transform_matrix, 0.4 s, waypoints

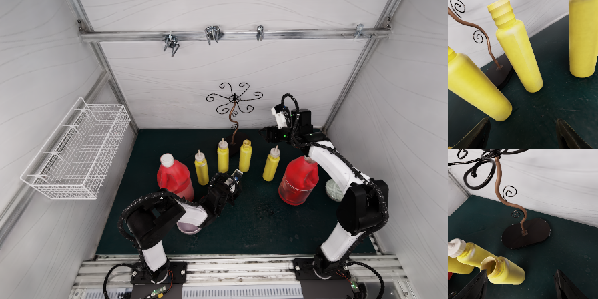R 484 -137 268, 70 52 -49, 46 -85 -24, 72. L 342 17 114, 87 -41 -27, -49 -80 -36, 71. Camera -134 61 880, 64 -1 -76, -2 -100 0
right matrix: 0.544 0.464 0.699 0.484 0.065 -0.854 0.516 -0.137 0.836 -0.235 -0.495 0.268; gripper: 0.072
left matrix: 0.073 -0.487 0.870 0.342 -0.444 -0.797 -0.409 0.017 0.893 -0.357 -0.274 0.114; gripper: 0.071

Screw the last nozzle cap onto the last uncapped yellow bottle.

right matrix: 0.865 0.014 0.501 0.503 -0.111 -0.969 0.219 -0.290 0.489 -0.245 -0.837 0.195
left matrix: -0.005 -0.283 0.959 0.410 0.022 -0.959 -0.283 -0.034 1.000 0.020 0.011 0.086; gripper: 0.072
